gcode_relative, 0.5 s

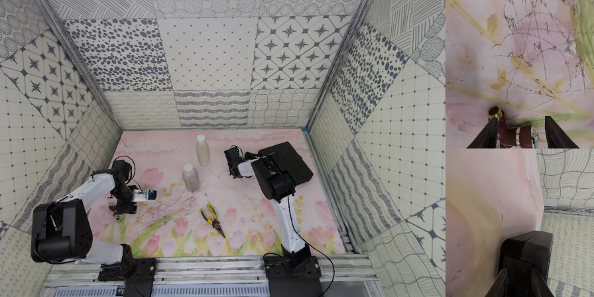R 489 -231 40, 64 -67 -39, 24 -31 92, 23. L 231 334 60, 1 2 -100, -99 -14 -1, 49. Camera -129 -58 879, 63 0 -77, -1 -100 -1

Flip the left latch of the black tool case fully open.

T1 G91 G1 X0.3 Y-0.3 Z0.2 A0.0 B0.0 C0.0 S21.9
T2 G91 G1 X7.3 Y35.8 Z0.8 A-0.4 B2.0 C6.7 S49.4
